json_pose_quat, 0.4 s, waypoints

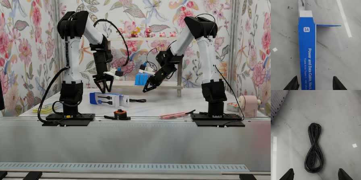R 331 -15 71, 14 70 -70, 98 -19 0, 62. L 241 189 81, -11 -18 -98, -91 41 3, 49. Camera -1071 -17 333, 98 4 -19, 4 -100 -1
{"right": {"position": [0.331, -0.015, 0.071], "rotation": [0.244, -0.711, -0.589, -0.297], "gripper": 0.062}, "left": {"position": [0.241, 0.189, 0.081], "rotation": [0.096, 0.541, -0.835, 0.044], "gripper": 0.049}}

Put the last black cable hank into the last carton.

{"right": {"position": [0.335, -0.005, 0.017], "rotation": [0.241, -0.719, -0.582, -0.292], "gripper": 0.061}, "left": {"position": [0.247, 0.179, 0.045], "rotation": [0.088, 0.535, -0.839, 0.054], "gripper": 0.040}}
